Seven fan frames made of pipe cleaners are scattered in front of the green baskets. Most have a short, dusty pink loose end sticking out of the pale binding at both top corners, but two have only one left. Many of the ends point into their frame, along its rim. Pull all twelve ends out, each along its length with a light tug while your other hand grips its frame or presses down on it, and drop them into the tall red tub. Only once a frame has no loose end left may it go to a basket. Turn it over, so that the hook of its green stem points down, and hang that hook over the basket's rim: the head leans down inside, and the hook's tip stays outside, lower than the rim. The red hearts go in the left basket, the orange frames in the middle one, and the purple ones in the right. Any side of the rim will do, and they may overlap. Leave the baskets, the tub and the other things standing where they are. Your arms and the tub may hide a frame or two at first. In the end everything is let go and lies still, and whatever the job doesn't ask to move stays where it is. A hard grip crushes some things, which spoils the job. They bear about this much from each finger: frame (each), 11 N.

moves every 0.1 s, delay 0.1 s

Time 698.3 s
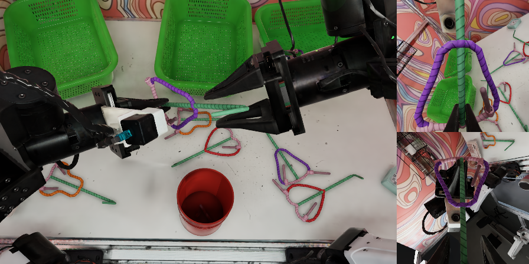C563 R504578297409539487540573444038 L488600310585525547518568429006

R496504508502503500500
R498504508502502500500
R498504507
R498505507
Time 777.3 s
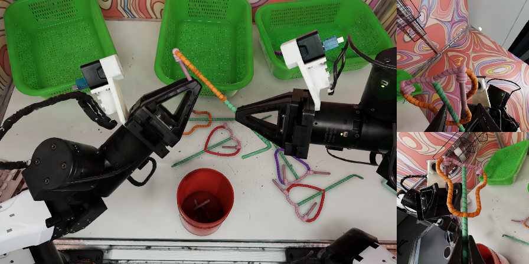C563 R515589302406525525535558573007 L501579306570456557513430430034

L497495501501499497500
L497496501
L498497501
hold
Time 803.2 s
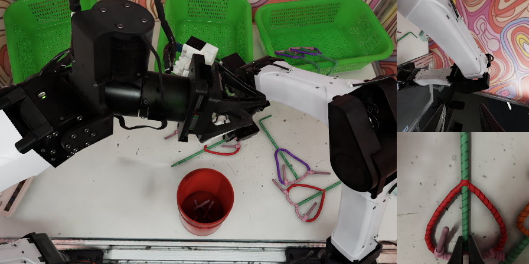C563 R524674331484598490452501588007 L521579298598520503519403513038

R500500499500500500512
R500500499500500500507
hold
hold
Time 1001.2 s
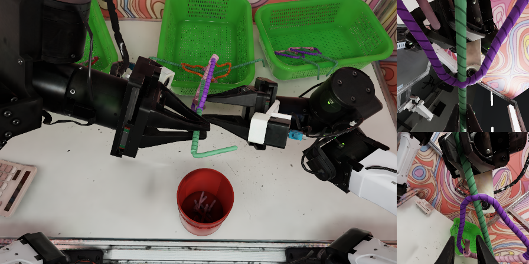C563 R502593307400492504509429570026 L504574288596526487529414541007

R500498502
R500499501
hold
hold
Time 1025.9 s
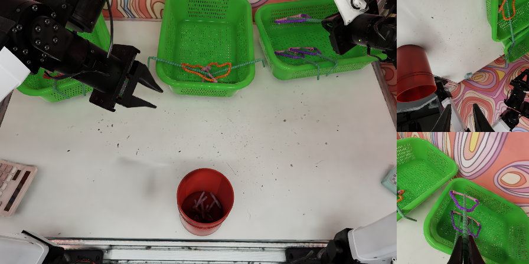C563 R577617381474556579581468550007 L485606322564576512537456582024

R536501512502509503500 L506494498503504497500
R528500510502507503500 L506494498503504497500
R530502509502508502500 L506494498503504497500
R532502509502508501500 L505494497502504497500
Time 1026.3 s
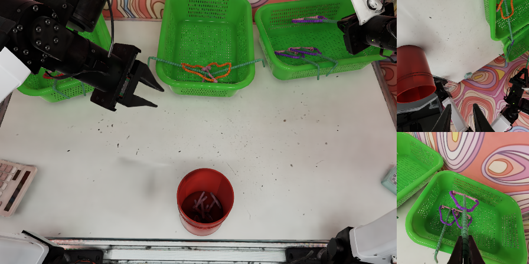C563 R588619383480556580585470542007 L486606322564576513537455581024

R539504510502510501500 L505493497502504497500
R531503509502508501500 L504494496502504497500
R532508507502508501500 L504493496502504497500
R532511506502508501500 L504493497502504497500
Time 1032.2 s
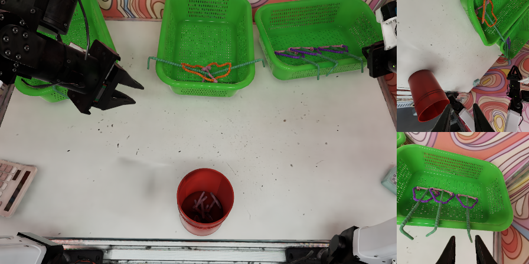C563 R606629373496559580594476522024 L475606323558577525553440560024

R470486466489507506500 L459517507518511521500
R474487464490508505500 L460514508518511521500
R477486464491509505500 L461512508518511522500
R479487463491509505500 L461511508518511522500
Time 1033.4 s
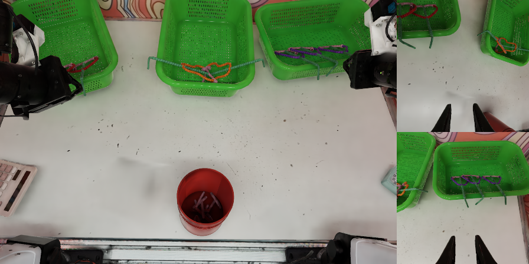C563 R583616349495571570599496511024 L445613327525580554592463512024

R494490468495508502500 L466497510512506523500
R496490471496507501500 L470498508510505520500
R499491475497506500500 L475499506507504518500
R500491478498505500500 L478500505505503515500
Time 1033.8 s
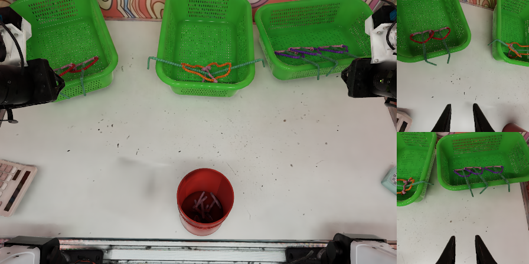C563 R579615341496574567600500506024 L436612329514577562598480503024

R500491481498504499500 L481501505504503513500
R500491483499504499500 L482502504503502511500
R500492484499503499500 L484503503503501510500
R500491484499503499500 L485502503503501510500
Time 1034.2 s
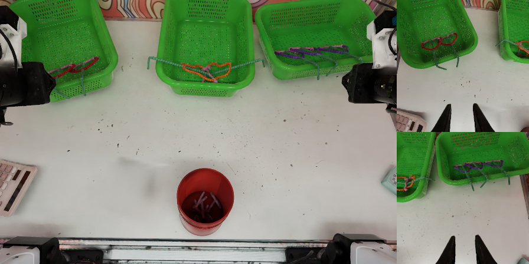C563 R579614337497576565600501503024 L432612329508576565599490500024

R501491484500503498500 L485502502503501509500
R501491487500502498500 L487501503502500508500
R502491490 L489502503502499506500
R502493492 L492502504501499504500
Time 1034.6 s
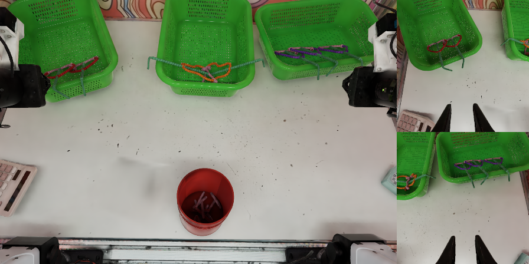C563 R578614335498576565600502502024 L430612329505575566600496498024

R502493493 L493502503501499503500
R502492494 L494502503
R502492495 L493502503
R502493497 L494502503
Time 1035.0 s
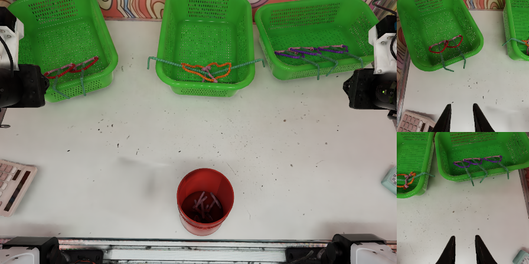C563 R578614333499577564600501501024 L429612329504575567600497498024

R501495499 L496501502
L498501501
L500501501
hold
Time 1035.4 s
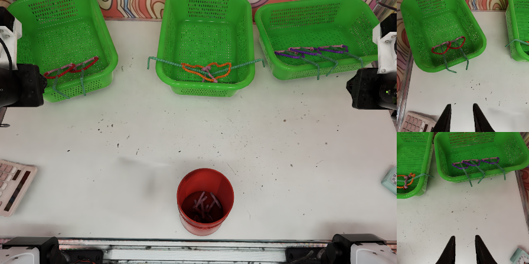C563 R579612333500576565600500500024 L428612330502574567600499499024

hold
hold
hold
hold
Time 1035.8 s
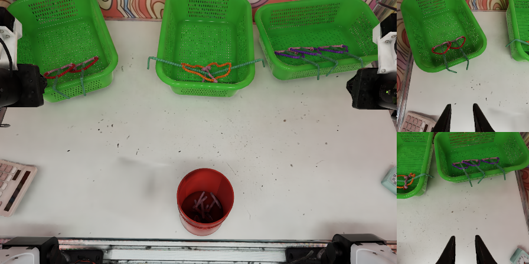C563 R579612333500576565600500500024 L428613330502574567600499499024

hold
hold
hold
hold
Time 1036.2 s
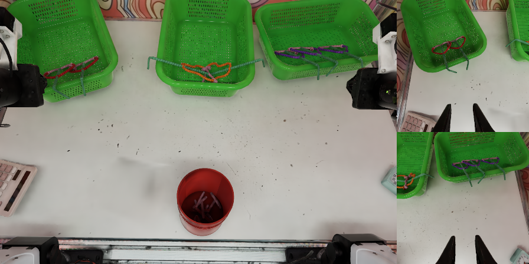C563 R579612333500576565600500500024 L428613330502574567600499499024

hold
hold
hold
hold
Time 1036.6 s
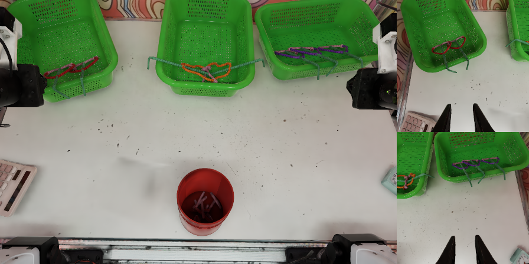C563 R579612333500576565600500500024 L428613330502574567600499499024

done
